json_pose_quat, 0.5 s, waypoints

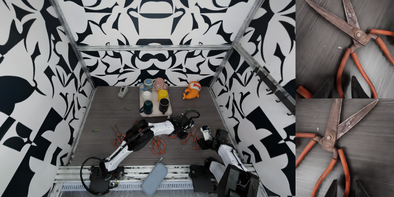R 186 -319 16, 47 21 -86, 16 -98 -15, 28. L 243 -208 18, 12 -50 -86, -88 -45 14, 29. Camera -126 69 901, 63 -2 -78, -1 -100 1
{"right": {"position": [0.186, -0.319, 0.016], "rotation": [0.093, -0.962, -0.059, -0.248], "gripper": 0.028}, "left": {"position": [0.243, -0.208, 0.018], "rotation": [0.192, 0.830, -0.490, 0.184], "gripper": 0.029}}

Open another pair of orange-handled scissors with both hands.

{"right": {"position": [0.196, -0.311, 0.066], "rotation": [0.089, -0.967, -0.036, -0.234], "gripper": 0.029}, "left": {"position": [0.249, -0.197, 0.067], "rotation": [0.186, 0.839, -0.473, 0.195]}}
